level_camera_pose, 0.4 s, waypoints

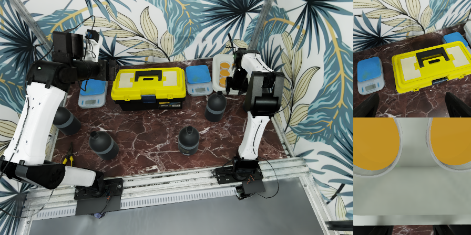R 279 770 603, 1 100 2, 100 -1 -9, 52. L -271 484 507, 16 64 75, 98 0 -21, 86. Camera 852, -2 86 51, 100 2 0
R570693401501600502600499491052 L432621377516564575598500479086

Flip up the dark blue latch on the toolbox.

R574691407506600506600494503053
